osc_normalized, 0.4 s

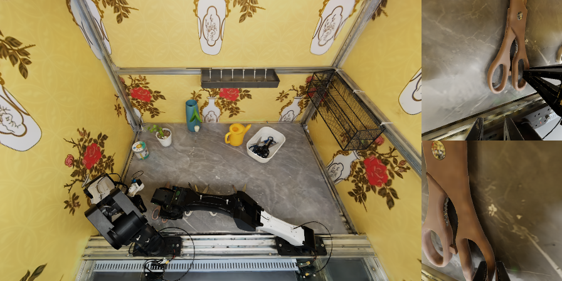R 128 280 16, 0 37 -93, -2 -93 -37, 7. L 131 385 85, -3 -42 -91, -3 -91 42, 19. Camera -126 69 888, 63 1 -77, 0 -100 -1

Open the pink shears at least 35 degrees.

[0.001, 0.000, 0.002, 0.000, 0.000, 0.000, 1.00, 0.021, -0.071, -0.179, 0.004, -0.004, -0.010, 0.59]
